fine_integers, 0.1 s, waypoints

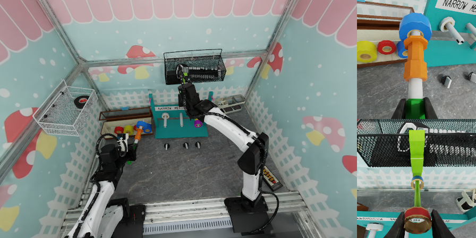R 492 -45 346, 92 -1 -38, -1 -100 1, 32. L 300 262 166, 84 -31 -45, -23 -95 22, 21. Camera -96 34 852, 64 -3 -77, -7 -100 -1
49178,-4508,34619,25978,-21,17403,3231,30048,26153,16560,24392,-1336,14328,2091

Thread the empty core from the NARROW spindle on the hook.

49307,-4594,34865,25880,47,17458,2200,30262,26993,17190,24654,-829,14846,0
